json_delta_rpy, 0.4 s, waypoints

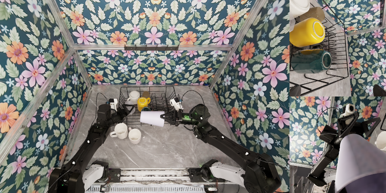R 226 -34 305, 10 100 1, 19 -1 -98, 5. L 318 156 228, 67 -67 -32, -3 -46 89, 94. Camera -122 65 899, 63 -1 -77, 0 -100 0

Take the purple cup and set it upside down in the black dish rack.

{"right": {"position": {"x": -1.5, "y": 1.0, "z": 19.4}, "rotation": {"roll": 2.2, "pitch": -3.4, "yaw": 0.9}, "grip": 0.00}, "left": {"position": {"x": -83.5, "y": -15.2, "z": 62.9}, "rotation": {"roll": -10.6, "pitch": -28.7, "yaw": -16.4}, "grip": 0.99}}
